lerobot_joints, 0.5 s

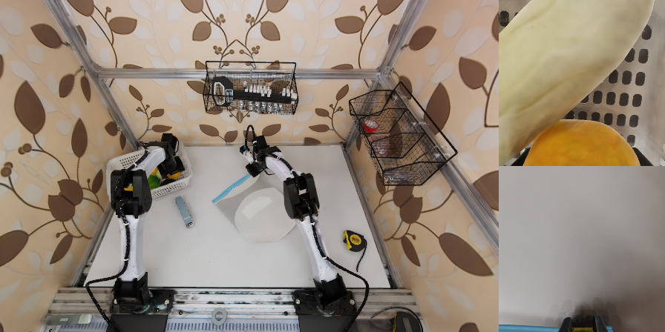R joints 21 151 131 -44 -11 -21, 557 -62 19, 35 34 -87, 70 -72 1, 14. L joints -2 140 118 -55 -8 -31, 530 312 31, 24 13 -96, 50 -87 1, 60. Camera -114 -57 882, 63 1 -78, 0 -100 -1
{"right_j1.pos": 20.8, "right_j2.pos": 150.6, "right_j3.pos": 131.1, "right_j4.pos": -43.6, "right_j5.pos": -10.7, "right_j6.pos": -21.2, "right_grip.pos": 15, "left_j1.pos": -1.6, "left_j2.pos": 139.8, "left_j3.pos": 118.1, "left_j4.pos": -54.8, "left_j5.pos": -7.6, "left_j6.pos": -31.5, "left_grip.pos": 64}

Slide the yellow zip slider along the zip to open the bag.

{"right_j1.pos": 21.6, "right_j2.pos": 146.3, "right_j3.pos": 128.4, "right_j4.pos": -44.3, "right_j5.pos": -11.8, "right_j6.pos": -21.8, "right_grip.pos": 10, "left_j1.pos": -1.1, "left_j2.pos": 138.0, "left_j3.pos": 126.8, "left_j4.pos": -65.2, "left_j5.pos": -7.3, "left_j6.pos": -30.9, "left_grip.pos": 59}
